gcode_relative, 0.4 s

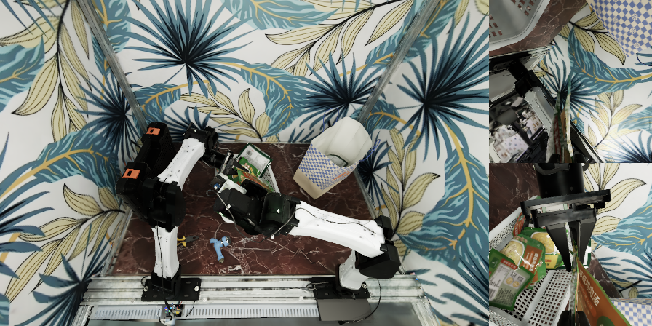R 241 48 336, 87 11 -48, 46 -54 71, 3. L 337 45 273, -26 -91 -32, 67 -41 62, 9. Camera -103 64 880, 62 -2 -78, -1 -100 2

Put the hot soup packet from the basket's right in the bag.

T1 G91 G1 X0.2 Y0.2 Z-0.5 A0.0 B0.0 C0.0 S0.0
T2 G91 G1 X25.8 Y4.9 Z12.6 A-2.9 B0.0 C2.5 S3.3
